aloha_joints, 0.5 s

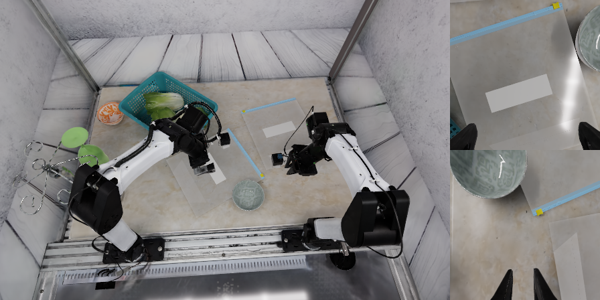R joints 1 79 59 -71 -22 -94, 221 -243 133, 0 36 -93, 100 7 2, 23. L joints -37 98 77 -50 16 40, 280 36 137, 8 -41 -91, -98 -19 0, 95. Camera -96 2 912, 46 -3 -89, -6 -100 0
[-0.648, 1.717, 1.346, -0.871, 0.288, 0.696, 0.99, 0.011, 1.385, 1.028, -1.235, -0.382, -1.647, 0.24]

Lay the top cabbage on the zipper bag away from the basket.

[-0.511, 1.779, 1.561, -0.993, 0.230, 0.648, 1.00, -0.183, 1.321, 1.030, -1.298, -0.384, -1.567, 0.25]
